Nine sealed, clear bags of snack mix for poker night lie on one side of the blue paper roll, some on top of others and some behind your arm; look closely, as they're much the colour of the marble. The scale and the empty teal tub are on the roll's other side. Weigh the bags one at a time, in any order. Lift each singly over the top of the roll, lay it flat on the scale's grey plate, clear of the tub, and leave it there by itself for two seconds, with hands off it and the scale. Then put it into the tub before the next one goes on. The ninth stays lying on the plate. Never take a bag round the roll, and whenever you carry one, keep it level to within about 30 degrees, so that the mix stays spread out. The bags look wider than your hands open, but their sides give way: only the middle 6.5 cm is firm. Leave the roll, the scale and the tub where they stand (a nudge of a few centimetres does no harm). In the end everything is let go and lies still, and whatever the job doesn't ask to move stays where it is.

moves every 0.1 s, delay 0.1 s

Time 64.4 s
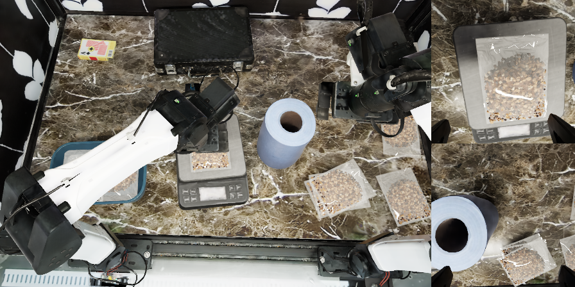C570 R570638321502596528600500492093 L493667315502597524600497504094

R567515522504494503500 L509508507501494504500
R567521526506493502500 L503507505500496505500
R565533526507492501500 L498508503500497505500
R563539528508492501500 L495508502500498506500
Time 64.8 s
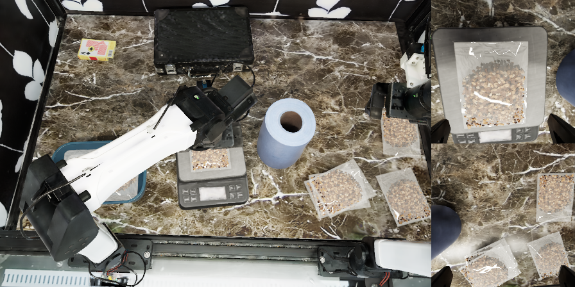C570 R598644323505596526599499486093 L499667316503597525599495509094

R560546525506492500500 L494508501500499506500
R559549523505493500500 L493508501500499506500
R550547520503494501500 L494509501500499506500
R542544516502495502500 L494509501500499506500
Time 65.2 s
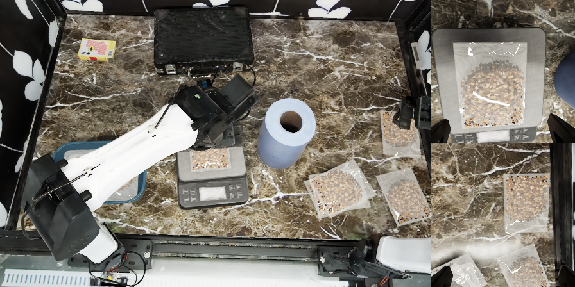C570 R620660323506597525599497485093 L499667317503597525599495510094

R527531515502495503500 L494508500500500506500
R518523513502496503500 L495505499500500504500
R508515511502496504500 L496502499
R503512509502497504500 L497502499
